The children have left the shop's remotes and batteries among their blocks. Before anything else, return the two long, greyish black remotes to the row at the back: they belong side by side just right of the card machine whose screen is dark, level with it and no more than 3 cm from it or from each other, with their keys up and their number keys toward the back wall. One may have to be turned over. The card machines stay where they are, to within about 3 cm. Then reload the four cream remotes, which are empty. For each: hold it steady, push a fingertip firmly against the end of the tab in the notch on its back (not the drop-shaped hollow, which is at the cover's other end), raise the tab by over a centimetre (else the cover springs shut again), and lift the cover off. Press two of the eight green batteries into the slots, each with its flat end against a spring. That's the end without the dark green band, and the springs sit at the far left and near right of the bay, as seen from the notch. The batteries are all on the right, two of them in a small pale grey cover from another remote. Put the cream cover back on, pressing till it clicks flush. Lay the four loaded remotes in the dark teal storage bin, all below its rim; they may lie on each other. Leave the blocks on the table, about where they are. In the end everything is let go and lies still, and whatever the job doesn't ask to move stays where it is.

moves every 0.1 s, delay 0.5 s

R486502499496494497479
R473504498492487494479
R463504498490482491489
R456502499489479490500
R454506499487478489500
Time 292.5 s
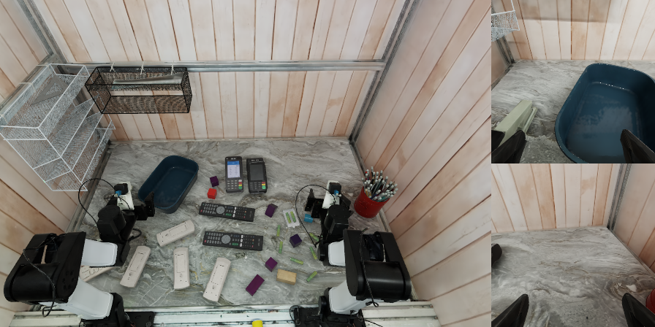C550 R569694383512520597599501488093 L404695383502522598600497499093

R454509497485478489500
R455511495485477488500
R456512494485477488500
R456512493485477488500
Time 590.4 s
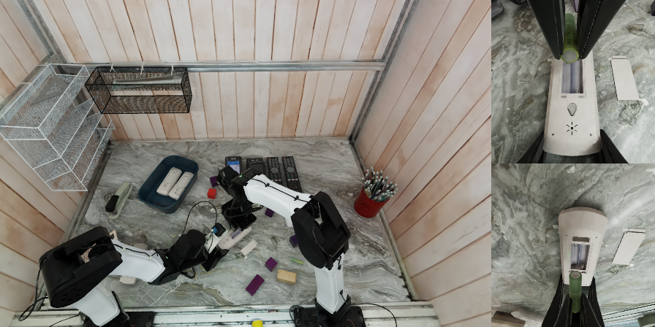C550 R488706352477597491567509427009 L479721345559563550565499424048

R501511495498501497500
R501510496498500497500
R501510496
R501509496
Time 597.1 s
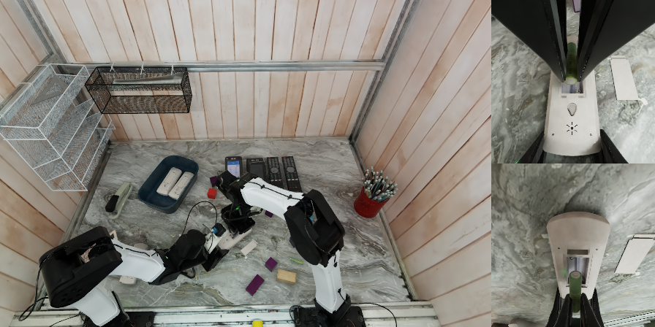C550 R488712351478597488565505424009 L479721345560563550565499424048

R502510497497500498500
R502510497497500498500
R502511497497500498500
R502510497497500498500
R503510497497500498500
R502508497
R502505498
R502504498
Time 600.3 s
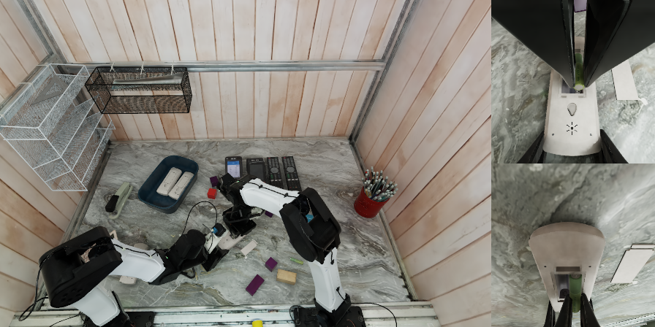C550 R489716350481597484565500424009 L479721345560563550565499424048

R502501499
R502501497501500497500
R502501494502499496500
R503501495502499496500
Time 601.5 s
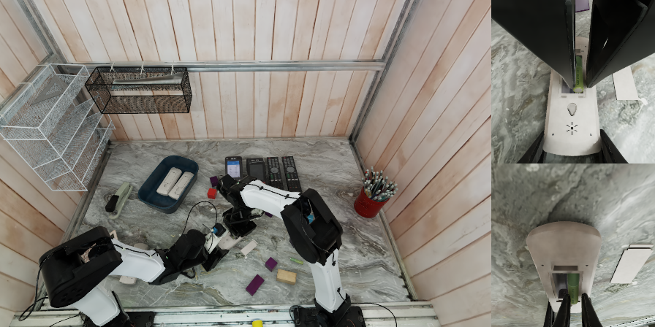C550 R489716350481597486565501424012 L479721345560563550565499424048

R487490511507499505500
R487489512507499506500
R487489511507499506500
R487489511507499505500
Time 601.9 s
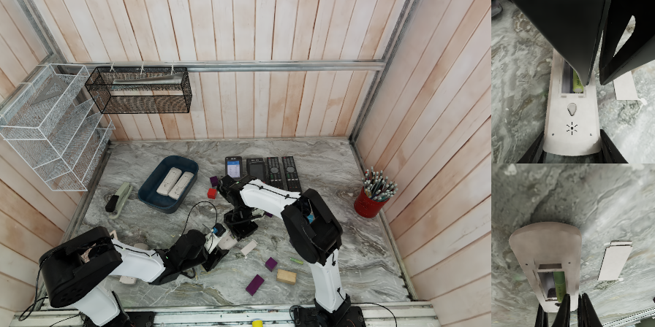C550 R492715348485597482565496424012 L479721345560563550565499424048

R488488511506499505500
R487487511506499505500
R488488510506500505500
R490489509505500505500
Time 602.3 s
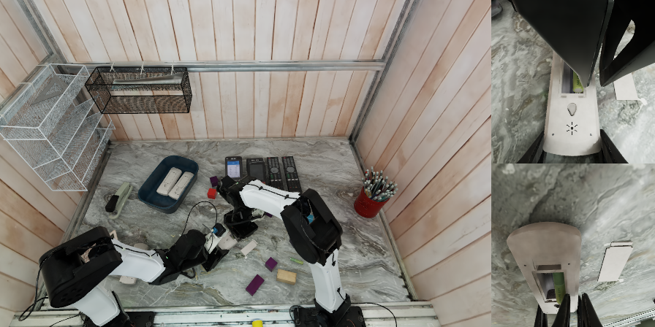C550 R492716348485597483565496424012 L479721345560563550565499424048

R493491506504500503500
R496494504502500502500
R498497502
hold
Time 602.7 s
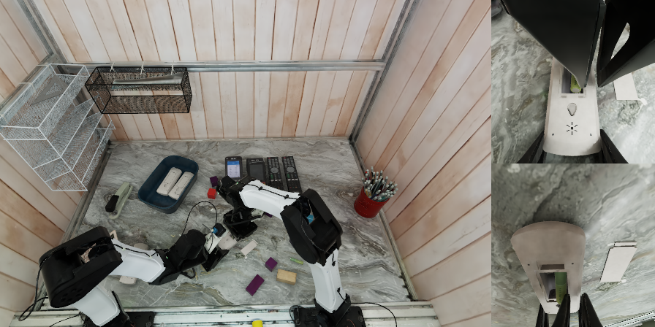C550 R491716348484598484565498424012 L479721345560563550565499424048

hold
hold
R501500499500500500509
R501500499500500500509
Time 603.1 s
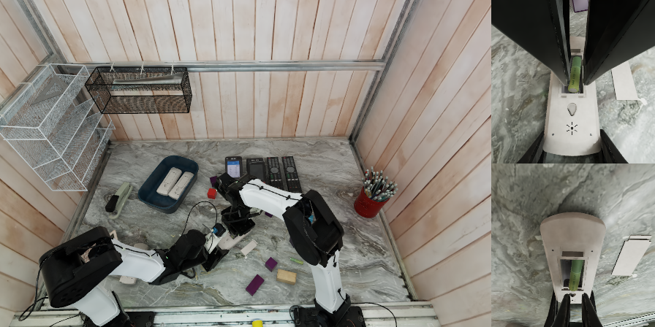C550 R488713350481597488565504424012 L479721345560563550565499424048

R501500499500500500505
hold
R501502499
R501502499
R502509500498500498500
R502516500497500496500
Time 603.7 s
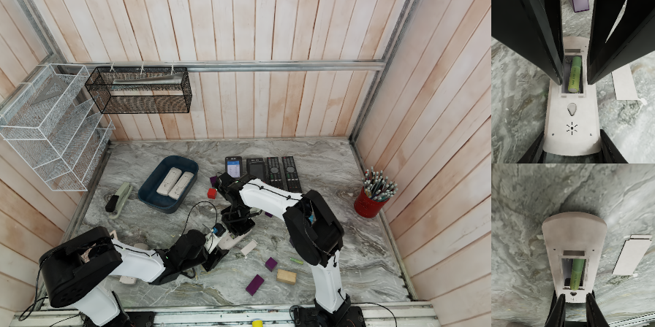C550 R488713351481597489565504424021 L479721345560563550565499424048

R502516500497500496500
R502515500497500496500
R506513495498500497500
R510510491498500497500
R510510491498500497500
R506505495
R504495496
R504486497
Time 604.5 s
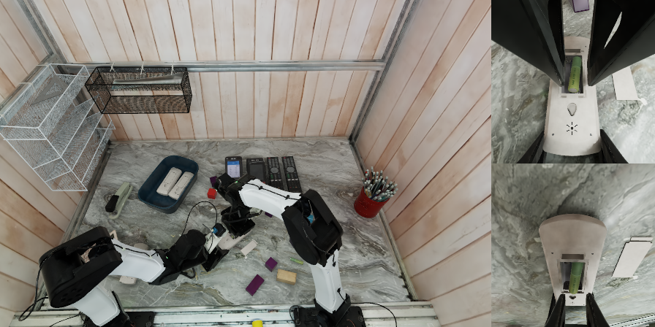C550 R488714350482598488565503424021 L479721345560563550565499424048

R503485498
R501487500
R499495502500500500500
R499501503501500500500
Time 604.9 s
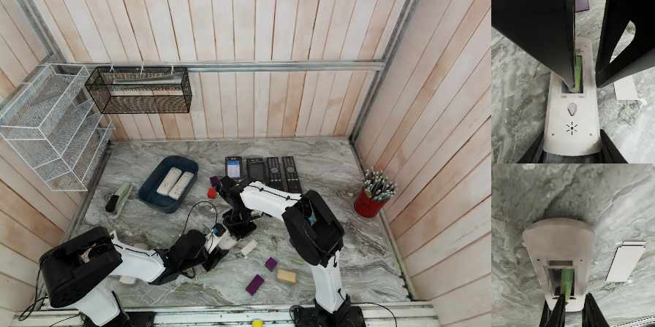C550 R490715349483598487565502424021 L479721345560563550565499424048

R497503505
R495504507502500501500
R496504506
R496504505
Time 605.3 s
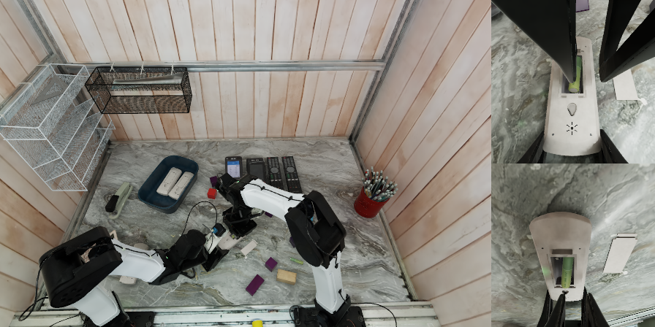C550 R490712349483598487565501424021 L479721345560563550565499424048

R498504503
R499504502
R499504502
R499504502
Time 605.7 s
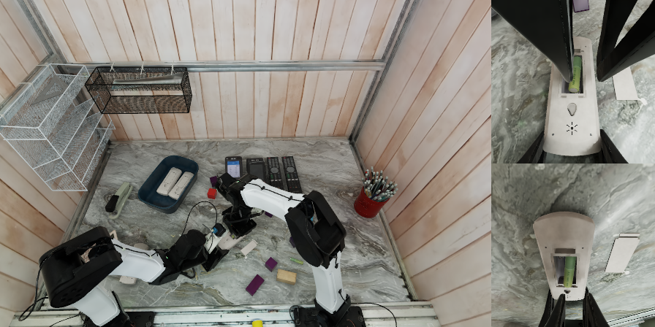C550 R490712350482598488565503424021 L479721345560563550565499424048

R499504502
R499504501
R499504501
R500504500
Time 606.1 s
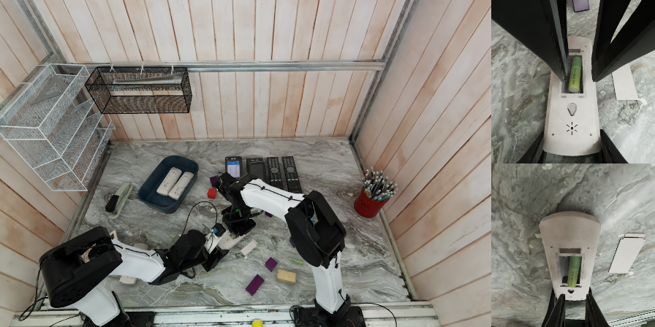C550 R489712350481598489565504424021 L479721345560563550565499424048

R500503500
hold
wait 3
R500500500500500500494
R500500500500500500494
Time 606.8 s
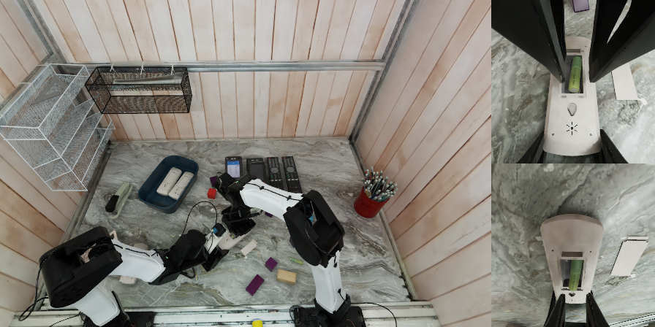C550 R489713351482598489565504424021 L479721345560563550565499424048

R500500500500500500495
hold
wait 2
R498502501498505503500
R496504502496510505500
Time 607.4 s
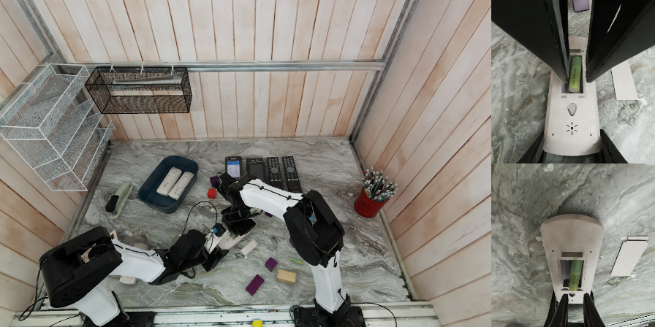C550 R489713351482598489565504424015 L479721345560563550565499424048

R495506501495512506500
R497506499495510505500
R500506497495506503500
R501504497496504502500
R502504496496502502500
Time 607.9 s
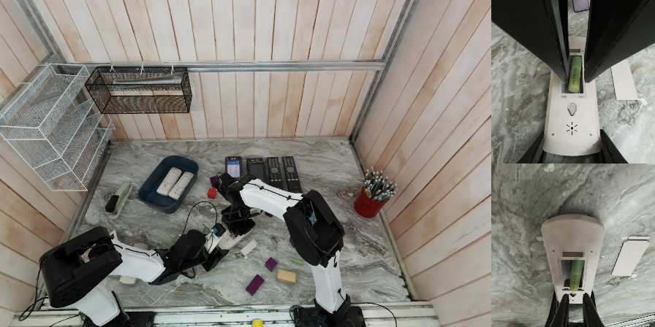C550 R488713351481598490564504423014 L479721345560563550565499424048

R503504496497502501500
R503504496497501501500
R503503497
R501501498
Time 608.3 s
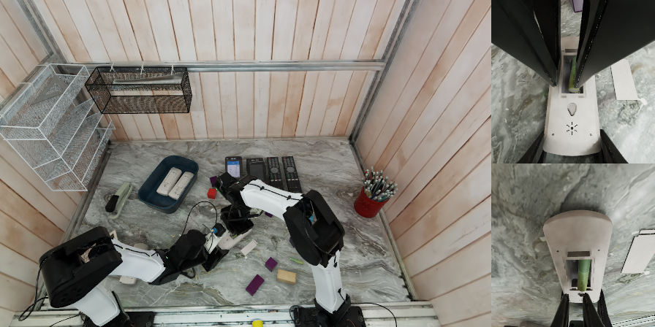C550 R487713352477597490558505419014 L479721345560563550565499424048

hold
hold
hold
hold
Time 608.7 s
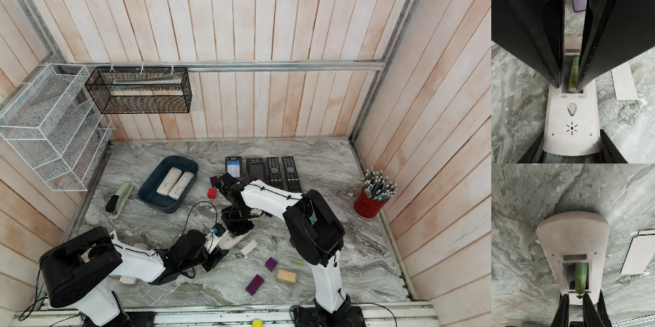C550 R487714351476596489557504418014 L479721345560563550565499424048

hold
R501502500499500499500
R502505500
R502508500498500498500
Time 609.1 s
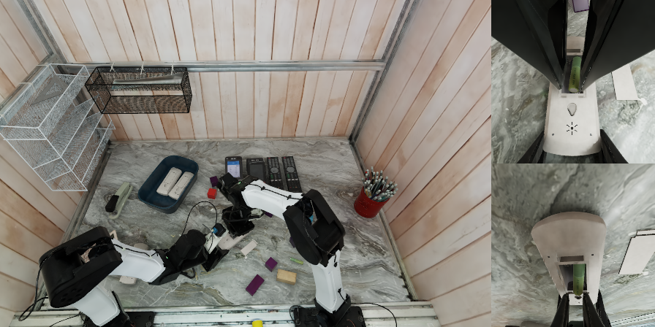C550 R487715351475596487556503417014 L479721345560563550565499424048

R503510500497500498500
R503509500497501498500
R502505500
R501504500
R501504500
R501504500
R501504500
R501504500
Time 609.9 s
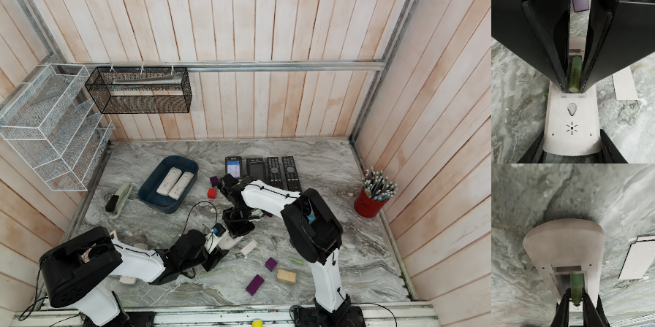C550 R488716351476596485556501417014 L479721345560563550565499424048

R501504500
R501504500
R501504500
R501504500
R501503500
R502503500
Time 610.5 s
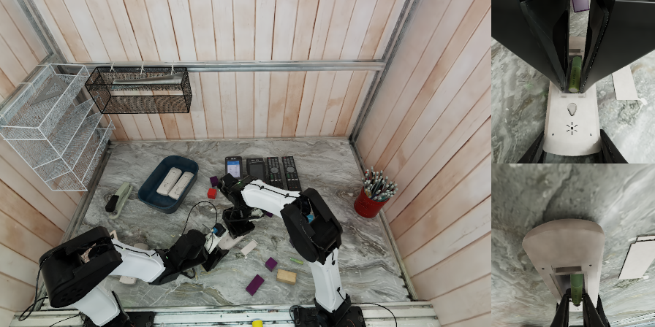C550 R488716351476596484556500417014 L479721345560563550565499424048

R502503500
R501503500500500499495
R501504500500500499495
R501503501501500499495
R501503502
R501503502
R501503502
R501503501
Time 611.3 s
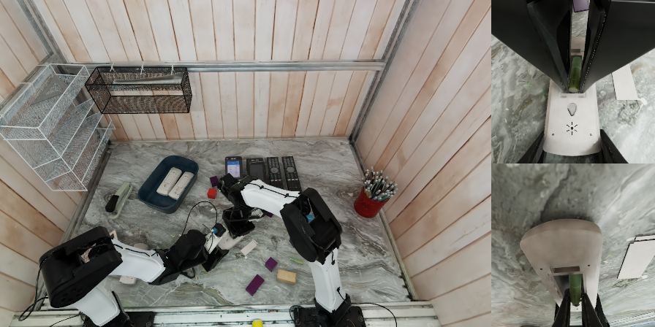C550 R488716350476596484556500417011 L479721345560563550565499424048

R501502501
R502502501
R502502501
R502502501
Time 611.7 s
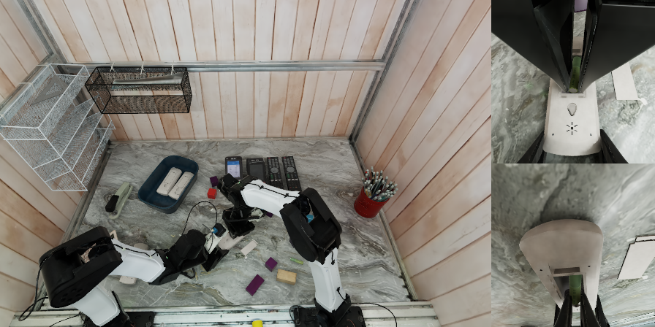C550 R488717350476596484555500417009 L479721345560563550565499424048

R502502501
R502502500
R502502500
R502502500
R503502501
R503502501
R502502500
R502502500
R502488500
R502475501
R501475501
R502476501
R501480500
R500481500501499501500
R500481500501498502500
R500481500501497503500
R497486499502492506500
R494491499502488509500
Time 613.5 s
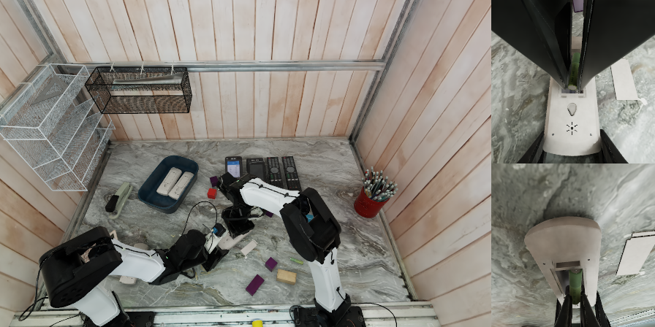C550 R488715351478596483555498417009 L479721345560563550565499424048

R494491499502488510500
R493491499502491509500
R493491499502495508500
R493491500502497507500
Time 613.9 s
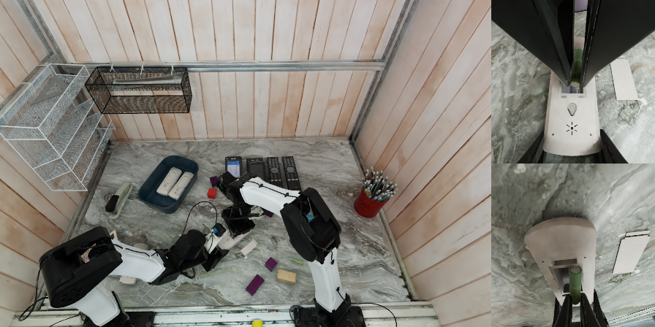C550 R489714350479596483556497417009 L479721345560563550565499424048

R494490500501498506500
R494490500501498506500
R495490500501499505500
R496491500501499504500
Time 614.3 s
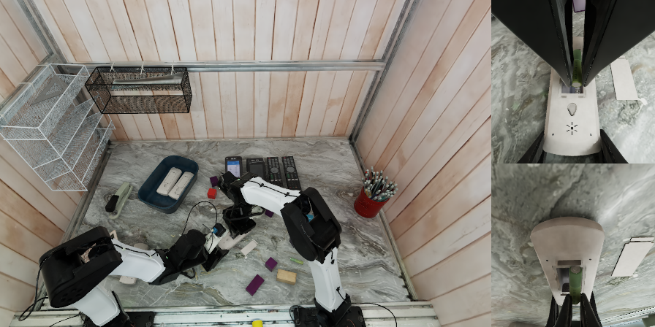C550 R489715350478596482563500423009 L479721345560563550565499424048

R497495499
R498499499
hold
hold
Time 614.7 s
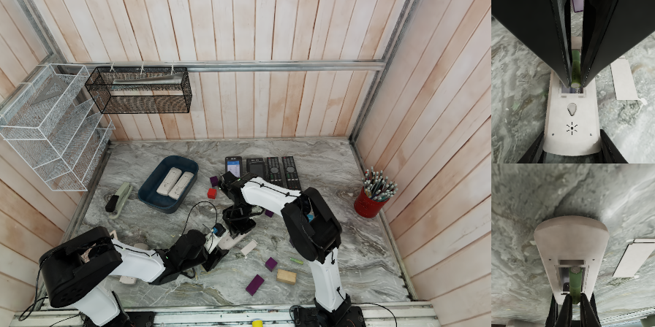C550 R488714351477596482565502424009 L479721345560563550565499424048

hold
hold
R501505498498500499500
R502509497497501499500
